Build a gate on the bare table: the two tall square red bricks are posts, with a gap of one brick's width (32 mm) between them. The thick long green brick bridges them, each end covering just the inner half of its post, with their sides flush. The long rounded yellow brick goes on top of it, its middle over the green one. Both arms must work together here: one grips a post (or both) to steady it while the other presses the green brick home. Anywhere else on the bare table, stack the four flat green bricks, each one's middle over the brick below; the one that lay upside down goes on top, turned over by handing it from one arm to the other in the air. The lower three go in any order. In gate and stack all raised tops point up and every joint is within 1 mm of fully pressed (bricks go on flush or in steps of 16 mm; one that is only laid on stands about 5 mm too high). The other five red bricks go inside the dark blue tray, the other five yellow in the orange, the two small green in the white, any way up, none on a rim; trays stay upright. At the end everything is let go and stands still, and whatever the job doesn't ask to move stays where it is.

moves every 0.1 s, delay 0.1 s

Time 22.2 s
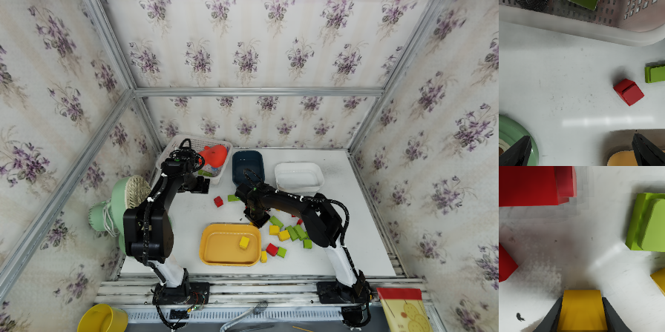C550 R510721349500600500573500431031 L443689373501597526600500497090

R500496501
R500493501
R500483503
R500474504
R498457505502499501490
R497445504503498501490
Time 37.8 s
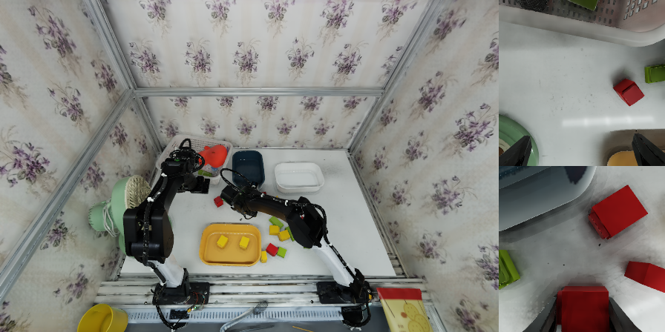C550 R504719371519587546593499463042 L443689373501597526600500497090

R489426520512496513490
R490430518511496513490
R484428532514493515490
R479435543514489515490
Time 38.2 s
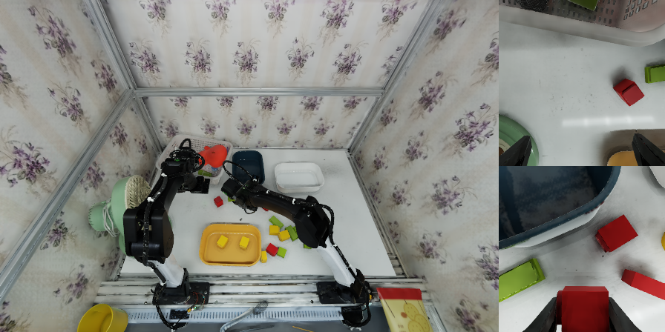C550 R503706375511585552594508467042 L443689373501597526600500497090

R478450550513487512490
R479460553513486509490
R479472551512485507490
R481486537508487504490
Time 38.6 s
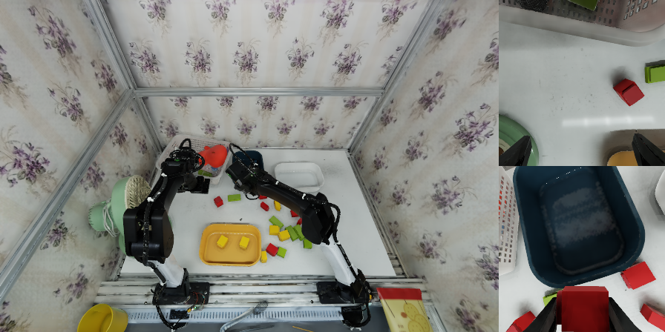C550 R499694391497578562595521479042 L443689373501597526600500497090

R483495536508487502490
R484495539510487502490
R483491547513486503490
R485487541512489504490
